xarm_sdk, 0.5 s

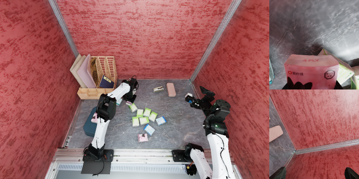R 300 -332 340, 99 6 -11, 13 -29 95, 82. L 407 100 67, 6 -2 -100, -39 -92 0, 44. Camera -120 59 879, 63 0 -77, 1 -100 0
right.set_servo_cartesian([300.4, -331.7, 340.3, 96.8, -17.1, 91.6])
right.set_gripper_position(778)
left.set_servo_cartesian([406.6, 99.9, 66.5, -179.8, -3.6, -23.2])
left.set_gripper_position(415)

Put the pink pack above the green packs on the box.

right.set_servo_cartesian([300.4, -331.7, 340.1, 96.9, -17.2, 91.5])
left.set_servo_cartesian([403.5, 165.3, 100.7, -179.9, -6.8, -20.4])
left.set_gripper_position(373)
